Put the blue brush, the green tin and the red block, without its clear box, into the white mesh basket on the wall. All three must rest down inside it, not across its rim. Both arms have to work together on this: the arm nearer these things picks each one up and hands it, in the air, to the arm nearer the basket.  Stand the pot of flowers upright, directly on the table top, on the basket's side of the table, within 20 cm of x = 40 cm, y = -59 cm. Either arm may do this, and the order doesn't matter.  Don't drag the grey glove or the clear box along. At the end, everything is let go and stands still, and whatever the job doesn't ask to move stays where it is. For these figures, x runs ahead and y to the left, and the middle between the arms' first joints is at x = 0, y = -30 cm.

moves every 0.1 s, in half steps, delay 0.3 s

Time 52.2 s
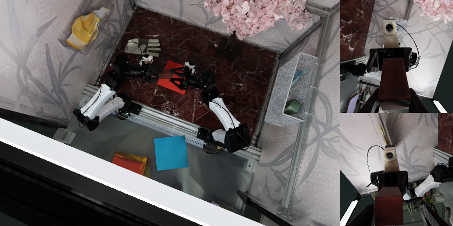C577 R503712346404500529492596472066 L492707346600509496510403524036

R499496498502498499465 L501496502
R499496498502498499465 L501496502
R499496498502498499465 L501496502
hold
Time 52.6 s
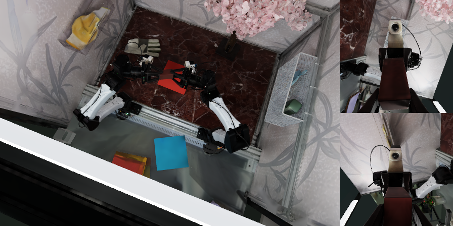C577 R503710347405499530491596475036 L492708346599510495511404525036

hold
hold
hold
L501498502502498499522
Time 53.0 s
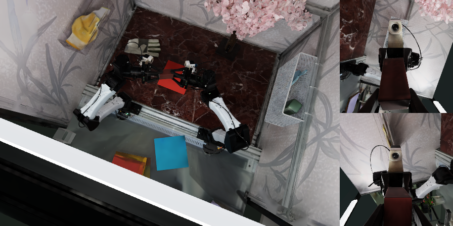C577 R503709347405499530491597475036 L492708346599510496510404524036

L500498500502498499522
L500500500502498499519
L498506501
L499510503
L499510503
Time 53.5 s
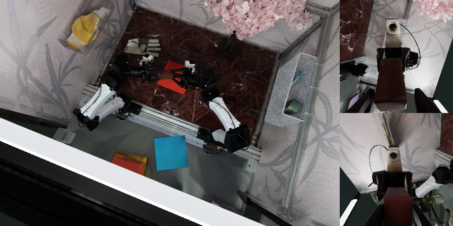C577 R503709347404499529491597476036 L492706346600508496509403522056

L492516490494508507500
L485520478492514507500
R503506503499502498490 L465518473494518507500
R506512504499504496490 L447512474497518503500
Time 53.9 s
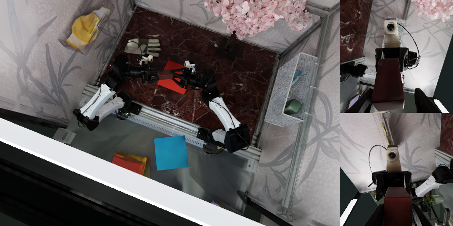C577 R503709347404499529492597476036 L492706346600508496508403522056

R522518511501510487490 L431506504502498499500
R539522517502514478490 L424500526504482494500
R571512526509524468490 L419508550508462493531
R598494530517532463490 L416522564508448493531
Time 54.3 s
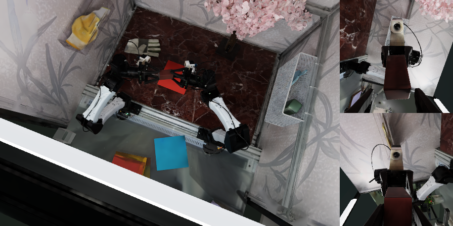C577 R503710347404500529492597476036 L487709347599510496511403523056

R620484525523538456490 L407550574502436495516
R628486520523540450490 L400566579500428496500
R639492513518542443490 L384572576499420498500
R646498509517542439490 L372574573498416501500
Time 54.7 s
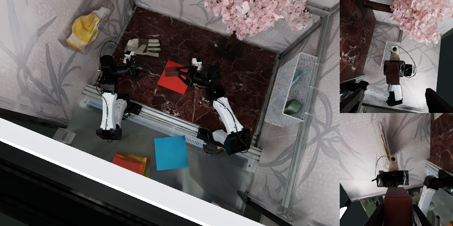C577 R513709351409509540503598483036 L472710359596507528501402520087

R651500500513542435490 L355582564489410504500
R653500490510542434490 L347596554481408506500
R652496482507540431490 L338612532465408510500
R654494475504540429490 L334626515454410510500
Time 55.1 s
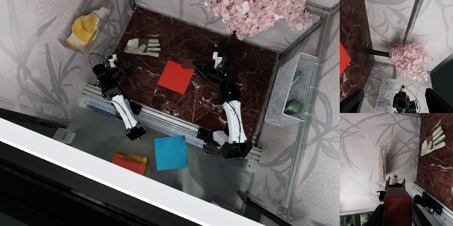C577 R535701356425522563525597496036 L450721374569506572491402517087

R652494470500538429490 L336632484440416511500
R653498469495536429490 L346636458429424511500
R652502465489534429490 L357628428422434514500
R650502462484534429490 L364610408417444518500
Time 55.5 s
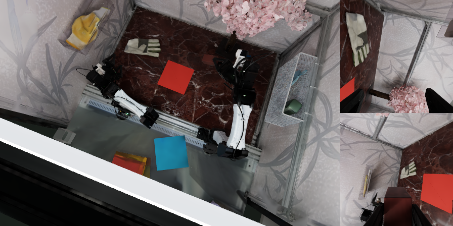C577 R557694357448533579550586497036 L427734380529518594485404523087

R648498456481532430490 L370590384418454522500
R647494452479530431490 L376578367420460521500
R647492448476530434490 L384566348423464524500
R646492446472528436490 L391554339427470527500
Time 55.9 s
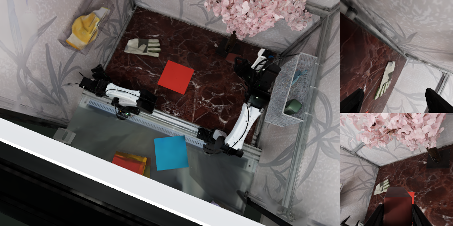C577 R582688354480543588576564486036 L401753373489552585473416548087

R645492442468526437490 L398538330431474536500
R644490440467526438490 L397524322431476543500
R643494437464524441490 L403506311430476552500
R642494435461524445490 L411500305428476552500
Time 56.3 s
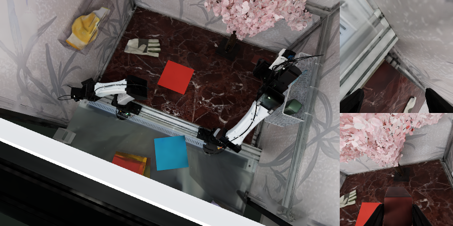C577 R606681348513548587589533469036 L380765351466577554463436568087

R641500433458524450490 L431496301426474553500
R639504432456522455490 L445492302426474551500
R619514437461520466490 L463484310427474549500
R603518446467518477490 L472476317428474546500
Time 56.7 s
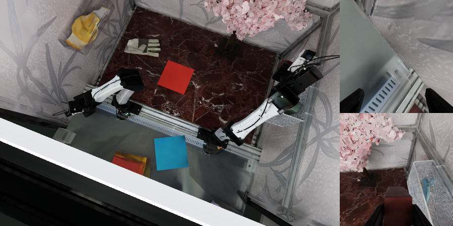C577 R633675339544549575588494452036 L364768318438577514461454580087

R566522461476512488490 L487470337431476543500
R541516473485510495490 L497466353432476540500
R519514482489506500490 L510464373435478537500
R509512486494504502490 L519460385436478534500
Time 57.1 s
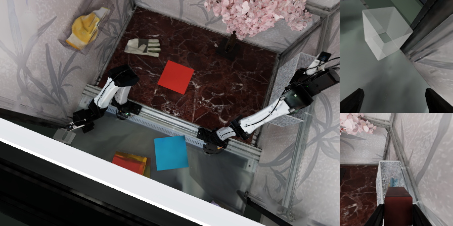C577 R652675331561550562579469447036 L361771289425563479454472584087

R507514486495504504490 L529456400439478531500
R506518487496506506490 L536452412440478528500
R506518487497506508490 L536462428449480523500
R504518490497506508490 L535474437457480517500
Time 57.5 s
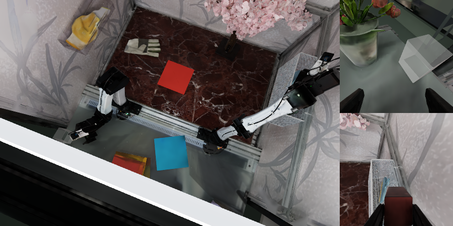C577 R655675330563550559577464447036 L363772272422546457446485583087

R504516490499504507490 L519494451471486509500
R504512494 L507512463483490505500
R503510497 L497512477490496502500
R498504501 L495506483494498502500
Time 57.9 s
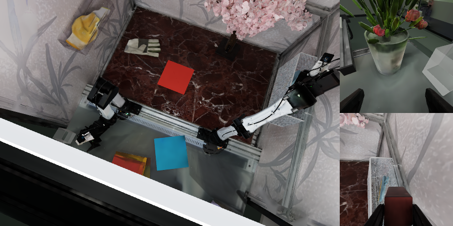C577 R656675329564551558577464447036 L369773260425530441437495577087

L494490485493500503500
R496496501 L495488487493500503500
R496494501 L497496493
R496494501 L498500494
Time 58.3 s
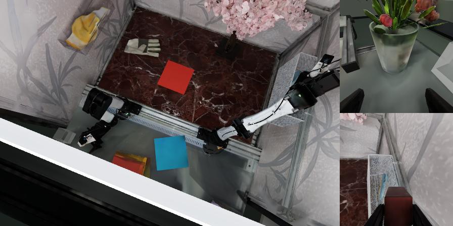C577 R656677328563553556577465446036 L370777257427528437434498575087

R496494501 L500500494
R498496501 L500500494
R498494501
R498496501
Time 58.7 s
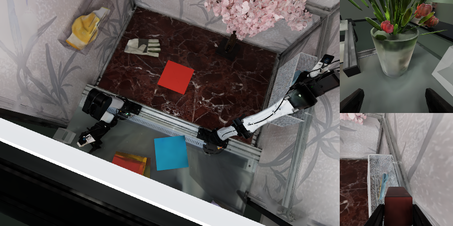C577 R656678328563553556577466446036 L370776256427526437434498575087

R498494501
R498496501
R498496501
R498496501
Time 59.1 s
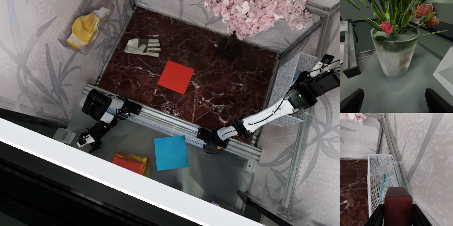C577 R656678328563553556577466446036 L369776256427526437434499575087

R498496501
R498496501
R498496501
R499496498
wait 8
R499510498494500502490 L497498497499500503500
R499520496491500506490 L494494490497498503500
R501546493484500515490 L478496478495498504500
R504574490477500524490 L467498470494498507500
R514598486471500531490 L457502463494498507500
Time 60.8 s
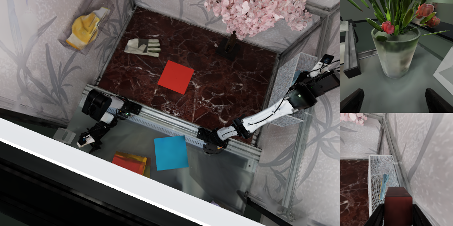C577 R656677328563553557577466446036 L369777255427526437434499575087

R524618484467500537490 L454504467495500509500
R528626484465502537490 L458502470495500509500
R526626483465502537490 L460502471495498509500
R516594487472500528490 L474500484497498508500
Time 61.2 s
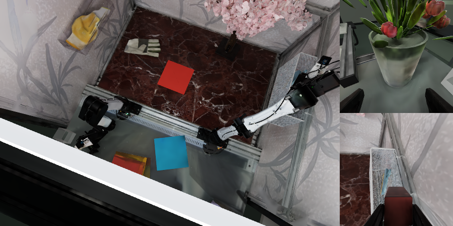C577 R655681327560558555579467448036 L366778250427524436434500575087

R516590485474502527490 L477500485499498507500
R514586486475502525490 L480500488499498507500
R514584486477502524490 L477502485500498506500
R510572487480502521490 L483502494
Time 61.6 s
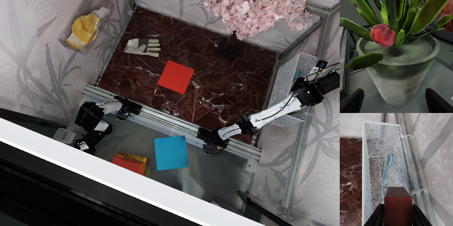C577 R659694326551572547583472452036 L359779245426520436435501576087

R508570488480502521490 L485502495
R507566491482502520490 L488504496501498504500
R504568490482500520490 L485508495
R504566490482500520490 L486508497
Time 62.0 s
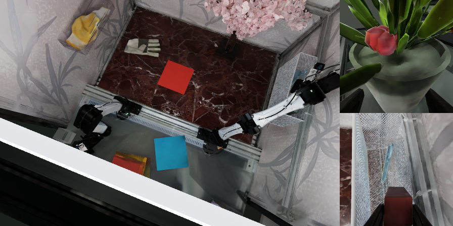C577 R661701325547578542585474453036 L357780243425518436435501576087

R504564490484502519490 L488506498
R504558490486502519490 L488502498
R503552490485502517490 L491504499
R503550490487502516490 L491506499
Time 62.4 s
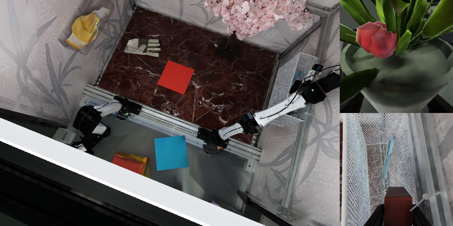C577 R662706325543581539586476455036 L355781241425517436435501576087

R503554490486502519490 L489508500503498503500
R501550491487500516490 L489508500
R501546491487500516490 L493506503
R498542490488500513490 L495502504
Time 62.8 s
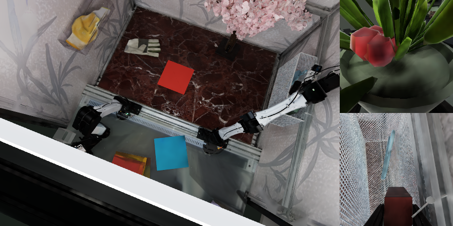C577 R662708325541583537586477455036 L354780240425516436435501576087

R498540490488502513490 L495500504
R498538490490502513490 L495502504
R499534492490502513490 L495502504
R499532492492502512490 L497502503501500502460
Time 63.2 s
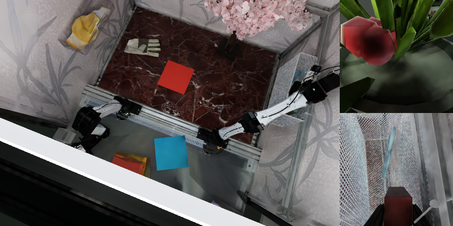C577 R662710325540584537587478455036 L353781240425516435435501576087

R500524494493500509490 L499500503501500502460
R498510494 L501500502500500500460
R497502497 L500500500500500500460
L501502502500500500460
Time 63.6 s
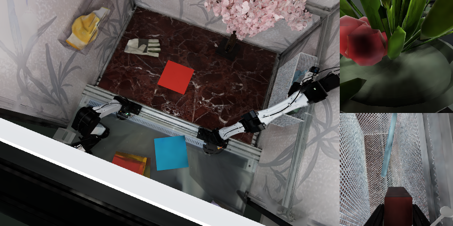C577 R663713324537586534587480455036 L353781240425516436435500576078

hold
R501496502
R501496502
R501496502
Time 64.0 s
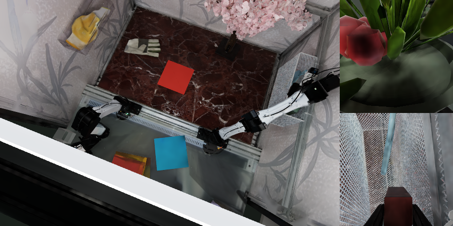C577 R662715323535588532588481456036 L353781240425515435435499576078

hold
hold
hold
hold
hold
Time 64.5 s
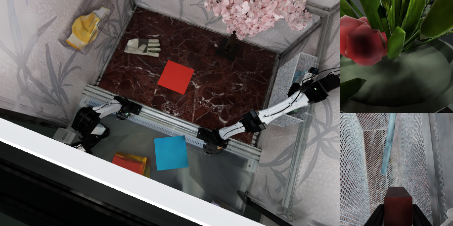C577 R662714323535588532588481456036 L353781240425515435435499576078

R500500500500500500514 L503506501503500497490
R501500502500500500507 L503508501507500495490
R501500502500500500505 L508500499512494491490
L514490499516488487490
R497498503503500501500 L519462505517478484490
R495490504504500499500 L523434510514470486490
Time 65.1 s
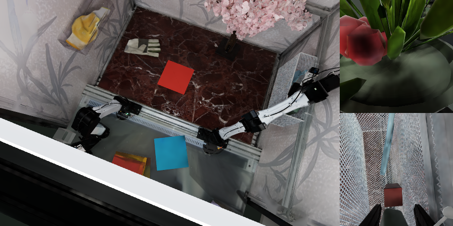C577 R663714323536587533587480456044 L353781240425515435434499576078

R495460509513502490500 L523400525506466487490
R493432516520502481500 L524378533500462489490
R483396517533504474500 L533366549496460491490
R473366517541508467500 L543370560498458490490
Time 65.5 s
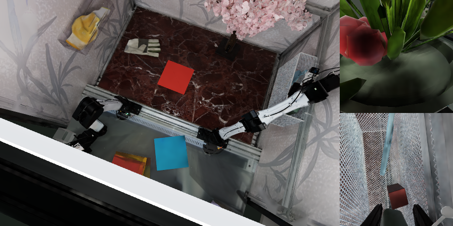C577 R663713323536587533587480456042 L354777243433527431428499569078

R438352506551514471500 L556368575496458489490
R407352498558520479500 L562364585494460490490
R371376485562522493500 L566346594489466494490
R355400476563524501500 L570328601485470500490
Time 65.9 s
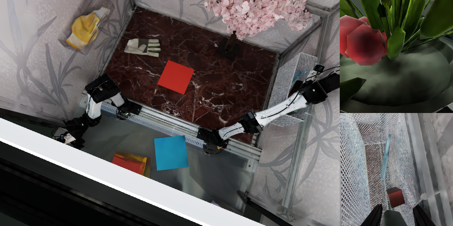C577 R662706324543582539585478452042 L354757252441525423421502561078

R367430474555518504500 L582324607484478502490
R385446475548514502500 L588330611484484504490
R428464486534510499500 L591342610485496506490
R460478497523506499500 L592350607486506508490
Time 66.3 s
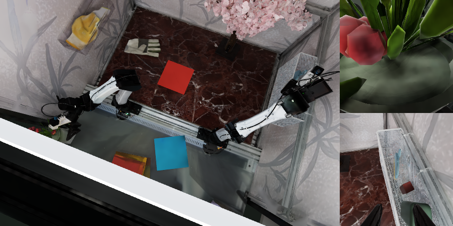C577 R641686320554565554577488437042 L359731274448521417416507554078

R490486506514502499500 L588360601489520511490
R502490510510502498500 L583364594491528514490
R504488509509500496500 L568386574497532514490
R504488509509500496500 L557406557501532513490
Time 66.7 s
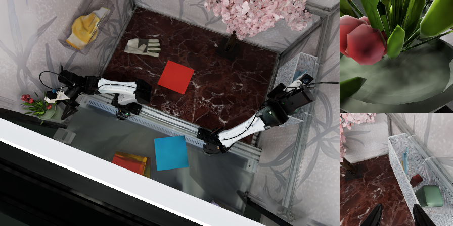C577 R627682315556557560574499432042 L366705298437511423423505564078

R503488507507498495500 L543436522502518510490
R501488508507500495500 L532462504502508506490
R500488506507500495500 L523480489
R499490503505500496500 L522482480
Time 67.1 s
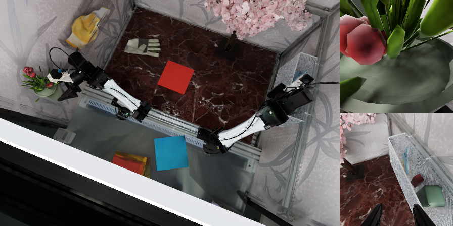C577 R627682316556557560573500432042 L372688315419504441441498581078

R497492499 L520482479
R497494499 L519482482
L519482482
L519482482
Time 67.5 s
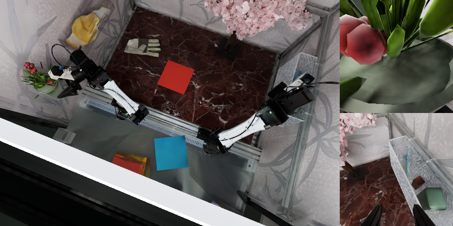C577 R628681317556555561573501432042 L374686318416503445445498584078

L517484483
L512492487
L506496493
hold
